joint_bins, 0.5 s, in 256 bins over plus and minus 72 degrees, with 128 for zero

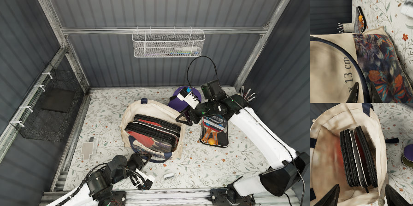R joints 27 85 89 -57 -29 -12, 291 -65 293, 25 68 -69, 79 -55 -27, 70. L joints -54 26 12 -7 0 96, 152 92 151, 54 -76 -35, -13 34 -93, 15. Camera -118 63 893, 63 -1 -78, -2 -100 -1

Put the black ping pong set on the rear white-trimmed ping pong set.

146 161 166 118 138 114 196 128 128 128 128 128 128 0
